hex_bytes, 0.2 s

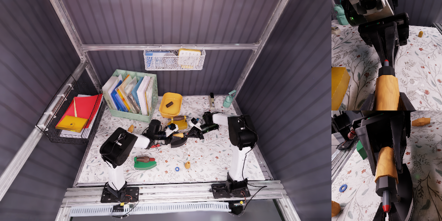R 143 795 433, -91 34 -24, -14 28 95, 1. L 79 785 425, 94 30 15, 17 -2 -99, 28. Camera 883, 0 78 63, 100 0 0

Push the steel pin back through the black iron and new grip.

7F88027FF800800800FAC800800800800800800CD4
